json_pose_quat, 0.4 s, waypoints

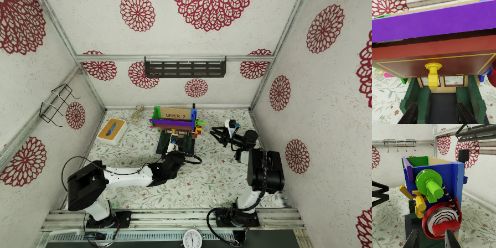R 366 -210 224, 44 90 5, 90 -44 -6, 25. L 314 0 200, 98 -1 -18, -4 -99 -14, 40. Camera -130 -64 879, 64 0 -77, -1 -100 0
{"right": {"position": [0.366, -0.210, 0.224], "rotation": [0.401, -0.595, -0.347, -0.604], "gripper": 0.025}, "left": {"position": [0.314, 0.000, 0.200], "rotation": [0.042, -0.764, 0.061, -0.641], "gripper": 0.040}}

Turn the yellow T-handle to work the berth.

{"right": {"gripper": 0.026}, "left": {"position": [0.315, 0.002, 0.204], "rotation": [0.040, -0.763, 0.062, -0.642]}}
